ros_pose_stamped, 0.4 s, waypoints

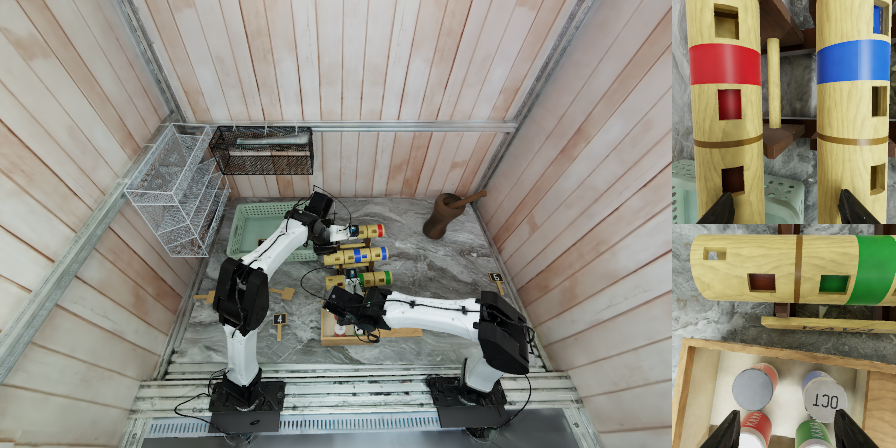R 212 13 100, 48 11 -87, 13 -99 -6, 56. L 424 65 148, 34 -34 -88, -94 -6 -33, 62. Camera -118 62 904, 63 -1 -77, -2 -100 0
right_pose: {position: {x: 0.2122, y: 0.0128, z: 0.1002}, orientation: {x: -0.965, y: -0.055, z: -0.251, w: 0.045}}
right_gripper: {position: 0.0563}
left_pose: {position: {x: 0.4236, y: 0.0650, z: 0.1482}, orientation: {x: 0.686, y: -0.684, z: 0.248, w: 0.004}}
left_gripper: {position: 0.0621}

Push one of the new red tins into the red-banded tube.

right_pose: {position: {x: 0.2168, y: 0.0387, z: 0.0942}, orientation: {x: -0.957, y: -0.052, z: -0.277, w: 0.065}}
right_gripper: {position: 0.0571}
left_pose: {position: {x: 0.4511, y: 0.0404, z: 0.1762}, orientation: {x: 0.665, y: -0.679, z: 0.311, w: 0.007}}
left_gripper: {position: 0.0622}
